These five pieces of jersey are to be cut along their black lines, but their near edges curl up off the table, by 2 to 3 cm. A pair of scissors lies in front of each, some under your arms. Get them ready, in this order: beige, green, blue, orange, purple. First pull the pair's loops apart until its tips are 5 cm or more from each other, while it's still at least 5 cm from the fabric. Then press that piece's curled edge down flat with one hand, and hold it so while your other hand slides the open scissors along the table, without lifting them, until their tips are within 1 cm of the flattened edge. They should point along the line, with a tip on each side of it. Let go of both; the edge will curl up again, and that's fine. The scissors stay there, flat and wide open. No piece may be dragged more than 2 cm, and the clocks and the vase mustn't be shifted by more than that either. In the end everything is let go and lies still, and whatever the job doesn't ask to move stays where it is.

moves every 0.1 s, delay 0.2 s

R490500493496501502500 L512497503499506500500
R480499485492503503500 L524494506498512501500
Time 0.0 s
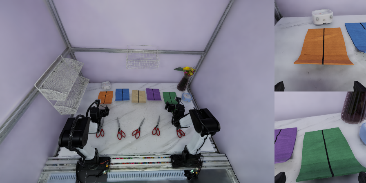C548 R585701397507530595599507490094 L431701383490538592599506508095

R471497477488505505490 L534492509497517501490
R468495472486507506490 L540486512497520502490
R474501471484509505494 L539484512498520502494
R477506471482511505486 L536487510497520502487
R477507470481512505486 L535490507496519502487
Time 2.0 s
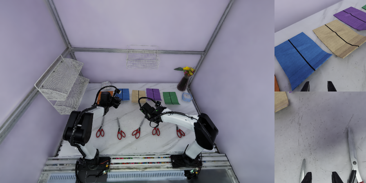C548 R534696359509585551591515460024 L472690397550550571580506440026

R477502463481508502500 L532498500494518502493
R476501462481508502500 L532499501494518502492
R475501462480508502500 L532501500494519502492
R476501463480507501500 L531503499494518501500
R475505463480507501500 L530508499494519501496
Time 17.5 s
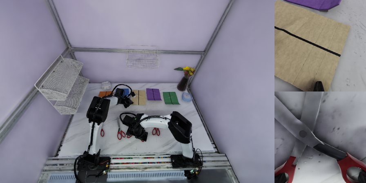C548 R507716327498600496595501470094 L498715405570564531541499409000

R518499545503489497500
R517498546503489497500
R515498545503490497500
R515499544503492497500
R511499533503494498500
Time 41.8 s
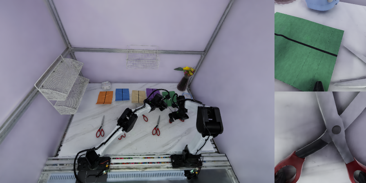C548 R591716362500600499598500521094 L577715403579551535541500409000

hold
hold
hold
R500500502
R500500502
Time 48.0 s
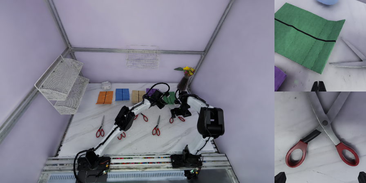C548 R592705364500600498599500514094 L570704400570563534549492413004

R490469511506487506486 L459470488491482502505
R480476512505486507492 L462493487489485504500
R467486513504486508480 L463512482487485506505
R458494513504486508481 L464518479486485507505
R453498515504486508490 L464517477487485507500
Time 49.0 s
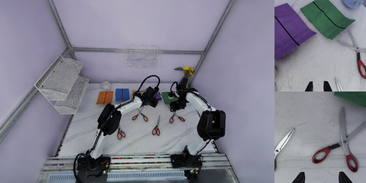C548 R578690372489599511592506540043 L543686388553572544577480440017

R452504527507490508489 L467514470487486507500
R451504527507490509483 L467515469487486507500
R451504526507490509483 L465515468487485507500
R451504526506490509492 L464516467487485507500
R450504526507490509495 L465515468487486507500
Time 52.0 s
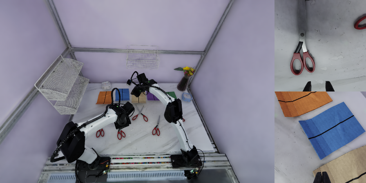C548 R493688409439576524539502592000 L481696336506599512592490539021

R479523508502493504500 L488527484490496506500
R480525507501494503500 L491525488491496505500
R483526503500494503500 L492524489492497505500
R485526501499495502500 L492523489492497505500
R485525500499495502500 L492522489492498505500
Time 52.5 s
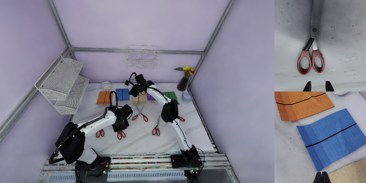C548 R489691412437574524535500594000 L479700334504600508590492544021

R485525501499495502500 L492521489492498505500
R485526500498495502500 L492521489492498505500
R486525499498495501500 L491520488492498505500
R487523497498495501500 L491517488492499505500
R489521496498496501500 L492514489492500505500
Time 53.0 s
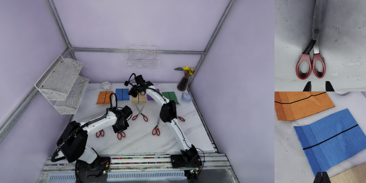C548 R488694414436573523534500594000 L479704333504600507588493546021

R489519495498496501500 L492513489492500506500
R489519495498496501500 L492513489492500506500
R489519495498496501500 L492512489493500505500
R489519496498496501500 L493509489494500505500
R490517496498497501500 L493505490495500504500
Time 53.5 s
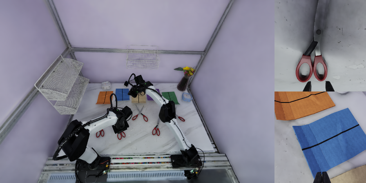C548 R488695414436573522533500594000 L479707333503600504588496547021

R492512498 L495503493496500503500
R496503500 L497502495
R498497502 L499500497
R500497503 L500500499
R501498502
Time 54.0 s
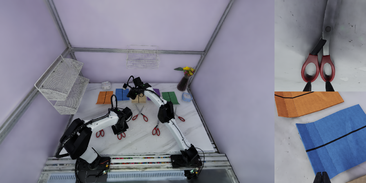C548 R485700412435574518530503595000 L477708331500600500588500548021

R501499501
R502499501
R502499501
R502500501
hold
L501506500
L502511499
L502511499
L503512501
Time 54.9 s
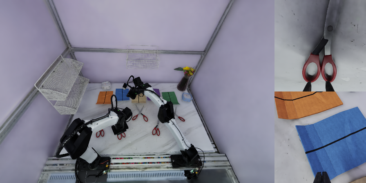C548 R485700412435573519530502595000 L477708330499600499588501548021

L504511503502501498500
L504512503502501498500
L504509503
L505508503502501498500
L505508504503501498500
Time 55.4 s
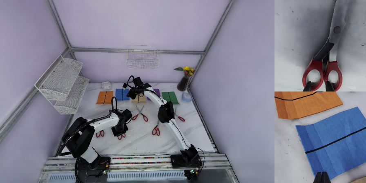C548 R485700412435573519530502595000 L476713329498600498588503548021

L504509503
L503509502
L503507503
L502505502
L502503502
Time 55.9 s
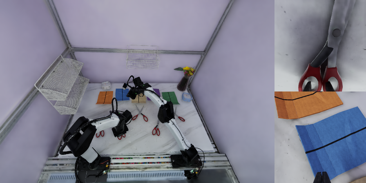C548 R485700412435573519530502595000 L477715329499600499588501548021

L502502502
L501502502
L501502502
L501501501
hold
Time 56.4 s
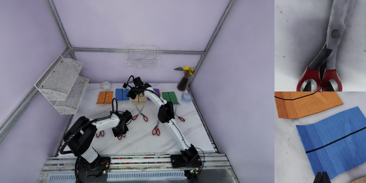C548 R485700412435573519530502595000 L477716330500600499588500548021

hold
hold
hold
hold
L499500501500500501521
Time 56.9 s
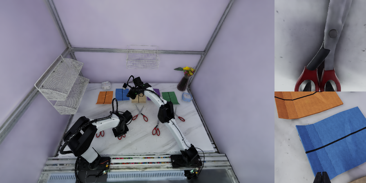C548 R485700412435573519530502595000 L478717330500600500588500547021

L499500501500500500521
L500500500500500500511
hold
hold
hold
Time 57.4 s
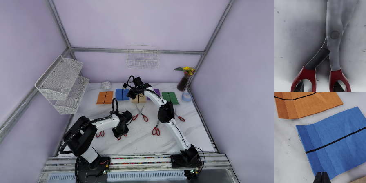C548 R485700412435573519530502595000 L477717330500600500588500547042

L500500500500500500517
L500500500500500500517
L499500500500500500510
L497500498
L497500498
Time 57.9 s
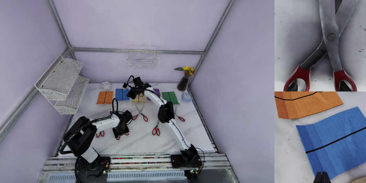C548 R485700412435573519530502595000 L478717330501600501588499547059

L498500498
R499507499 L498500498499500501518
R498515498499500498500 L498500498499500501518
R498521497499500497500 L498500498499500501527
R497517499500500497500 L499500499499500501518
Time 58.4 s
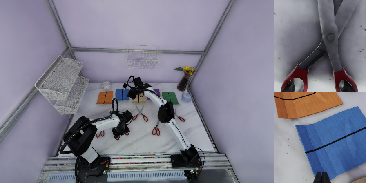C548 R485701412435574518530503595000 L478717330501600501588499547072

R496525497500500497500 L499500499499500500510
R496532495499499496500
R496537493499499495500
R496531494500499496500
R496522497
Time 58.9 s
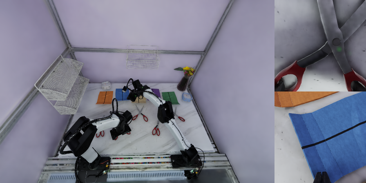C548 R485709411439577517531503595000 L477717330500600500588500547094

R497514498
R497506500 L500499506500502500500
R497506499 L499499512500503500500
R498507498 L498498524500507500500
R498507498 L498498535501509500500
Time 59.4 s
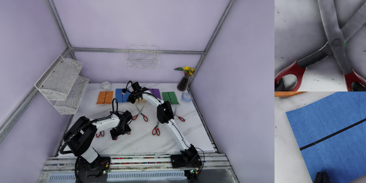C548 R485714410440578517531503595000 L477717330500600499588501547094

R498506497 L498499544503511499500
R498504498 L498500550505513499500
R499503498 L499500554507513499500
R500503497 L499501558508513499500
R501503497 L499501560510512499500
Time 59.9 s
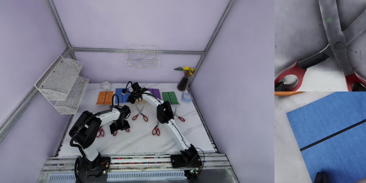C548 R484715411440578518530501595000 L475716337500600491593503536094

R501503497 L500501561511510499500
R502503497 L501501551511507499500
R502503496 L503501549512505499500
R502503496 L503501546511503500500
R502503496 L504501547511501500500
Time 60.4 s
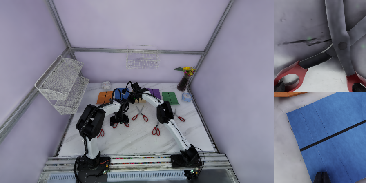C548 R484715411440577518530501595000 L473716350500599489597502524094

R502503496 L504501541511500499500
R502503497 L504502538511499499500
R502503497 L504502536511499499500
R502503497 L504501537510498499500
R502503497 L505502538511498499500
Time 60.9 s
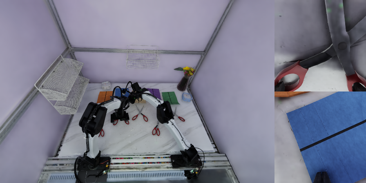C548 R484715411440577518530501595000 L473716356500599490598502520094

R502503497 L505502537511498499500
R502503497 L505502537511498499500
R502503497 L505502536511498499500
R502502497 L504502534511498499500
R502502498 L504502531511498499500
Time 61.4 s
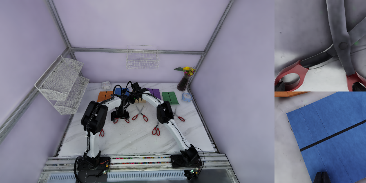C548 R484715411440577518530501595000 L473716360499599490598503519094

R501502498 L504502529510497499500
R501502498 L504502528510497499500
R501502498 L504502528510497499500
R501502499 L503502527510497499500
R501502499 L504502527510497499500
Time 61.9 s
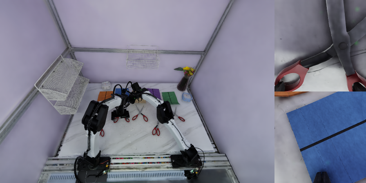C548 R484715411440578518530501595000 L473716360499599490598503519094

L504502526510497498500
L503502522509498498500
L503502520509498499500
L503502518508499499500
L503502514506499499500
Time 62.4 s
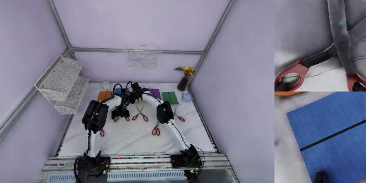C548 R484715411440578518530501595000 L473716363499600493598502521094

L503502513506499499500
L503502512505499499500
L503502511505499499500
L502502510504500499500
L502502510504500499500
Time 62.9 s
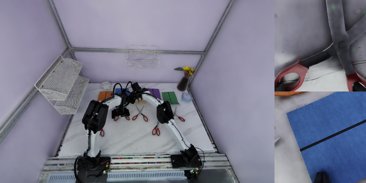C548 R484715411440578518530501595000 L473716365499600495598502521094

L500501511504494499500
L498500512504489499500
L498500511504489499500
L499500508503493500500
L500499504501497500500
hold
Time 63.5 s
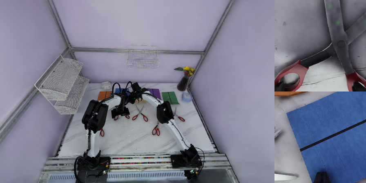C548 R484715411440578518530501595000 L473716367500600498596501529094

hold
L500499498
L500499498
hold
L501499501
L500498503
L500498504
L500498502
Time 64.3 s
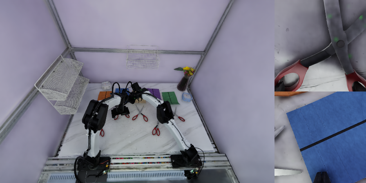C548 R484715411440578518530501595000 L473716369500600500595501531094

L501499499
L501499497
L501499496
L501499496
L501499496
L501499496
L501499496
L501499496
R500489502502500502500 L501487496
R499477504505500504500 L501474497
R500456503507500506500 L500455496
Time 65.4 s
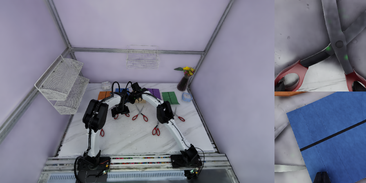C548 R484715410440578518530501595000 L472716371500600500595500532094

R499435504509500508500 L499441493499502499500
R498422503509501510500 L488445480498503500491
R495424509511501511500 L486459477498503500491
R494418508511501513500 L478469468498504500494
R493422508510501513500 L478480468497504500500
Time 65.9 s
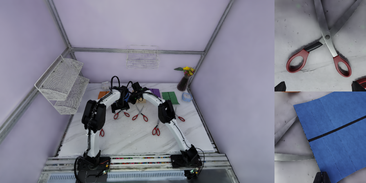C548 R487711407442580515530504595000 L472702372500600502595499531088

R482430503509501514500 L473488463497505500486
R469434500509501516500 L470491462498505500486
R461435499510501517500 L471493463499505499493
R465437503511501517500 L482493475501504499486
R461437507513502519500 L482494476502505498486
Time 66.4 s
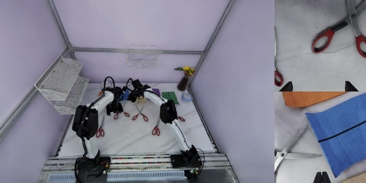C548 R485702403440579516532505595000 L463697361499600498596501529072

R457438512515503521500 L479496473502505498493
R464439515515503520500 L482497476501504499500
R463443514515503519500 L483494479502505498500
R458447512515503520500 L481496476502506498486
R452450511515504521500 L473499467501506499486
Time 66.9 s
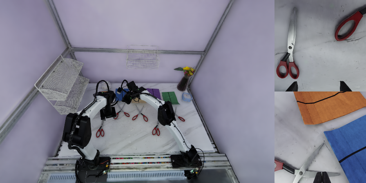C548 R474700398435574516531507595000 L454696352499600498596501527058

R450454510515504522500 L473498466501505499492
R448464511514504522500 L474501468502506499486
R451474514514504522500 L475506468501507499486
R456482517513505521500 L476510469500507499492
R467479519512504519500 L485507479501506499500
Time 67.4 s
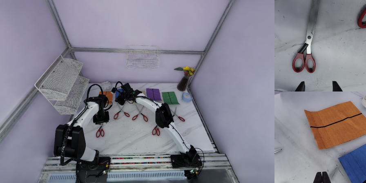C548 R460695394427565521532505595000 L444696341500600499597501525035

R474477521511504517500 L494511489502506499493
R480475523511503516500 L499515495503506499493
R482476523511503516500 L499518496502504499500
R482474522511502516500 L499515497503503499500
R482469521512502516500 L500512499504503499500
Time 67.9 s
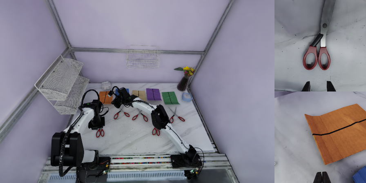C548 R452704394424561524534505594000 L439701334500600497598501521024

R483467520511502515500 L501511499503502499500
R483467519511502515500 L501510499503502499500
R483467519511501515500 L500509499503502499500
R483466519511501515500 L500510498502502499500
R484463518511501515500 L500508498
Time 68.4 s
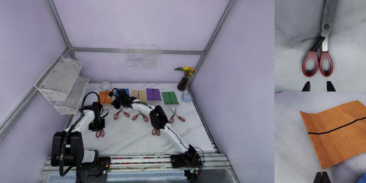C548 R451709395423559525535506594000 L438705333500600498598500520024

R485460517511501515500 L501506498
R485457516511501514500 L502504498
R486458516511501514500 L502504497
R486459515511501514500 L501503496
R487459515510501513500 L502503495
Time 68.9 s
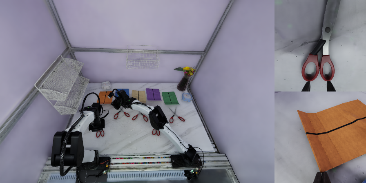C548 R450710396423558526535505593000 L438707334500600499598500520024

R488461514510501512500 L502502496
R490467512509500511500 L501500499
R493478509506500508500 L502499501
R496488505504500505500 L501498501
R498492504503500503500
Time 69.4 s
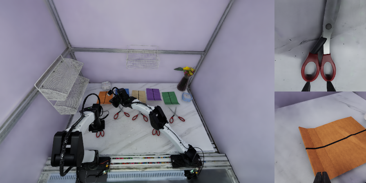C548 R447703399418550530536503593000 L438708333500600498598500519024

R499496502
hold
R501502500
R502503500
R501503499
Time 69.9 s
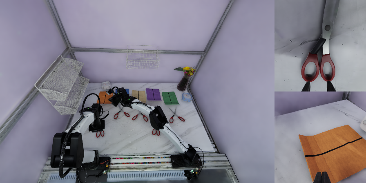C548 R446700400416545531536501593000 L438708333500600500598500518024

R501503499
R501503499
R501503499
R501503499
R501503499
R501503499
R501503499
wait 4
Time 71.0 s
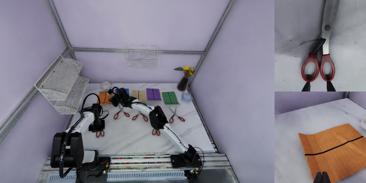C548 R446701400417546531536501593000 L438708333500600500598500518024

L500506499
L500512498500498500500
L500511499
L500511503
L500509507
L500511506
L500511505
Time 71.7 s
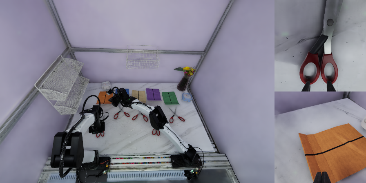C548 R446701400417546531536501593000 L438711331500600498598500518024

L500511505
L500511505
L500510506
L500507505
L500504505
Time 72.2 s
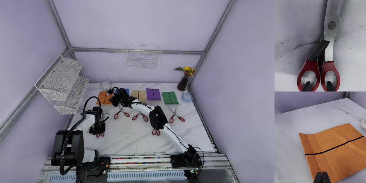C548 R446701399417546531535501593000 L438715331500600499598500518024

L500503504
L500502504
L500502503
L500502502
L500501502
